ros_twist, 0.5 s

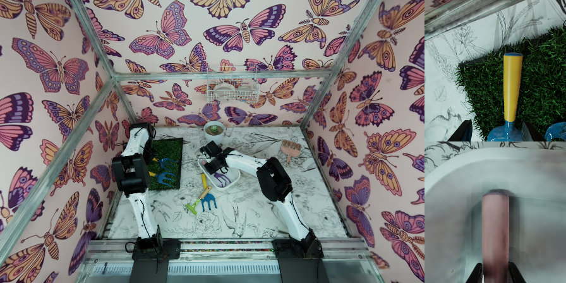R 397 73 34, 30 30 -91, 66 -75 -3, 20. L 366 416 117, -20 28 -94, 92 -28 -28, 43. Camera -121 56 905, 63 1 -77, -1 -100 -1

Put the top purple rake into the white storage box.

right_twist: {linear: {x: 0.002, y: 0.000, z: 0.000}, angular: {x: -0.01, y: -0.01, z: 0.00}}
right_gripper: {position: 0.000}
left_twist: {linear: {x: 0.000, y: 0.000, z: 0.000}, angular: {x: 0.00, y: 0.00, z: 0.00}}
left_gripper: {position: 0.043}
